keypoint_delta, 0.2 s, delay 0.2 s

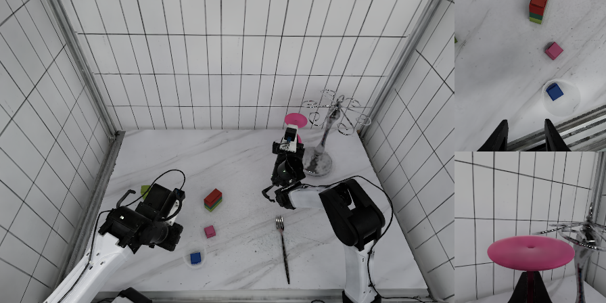R 231 642 646, 33 -28 90, 93 -5 -35, 8. L -155 726 315, 13 93 34, 92 1 -38, 36. Camera 897, 1 76 65, 100 -1 0

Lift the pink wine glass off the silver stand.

R500483490507491496494493501 L500500500504500498496500502
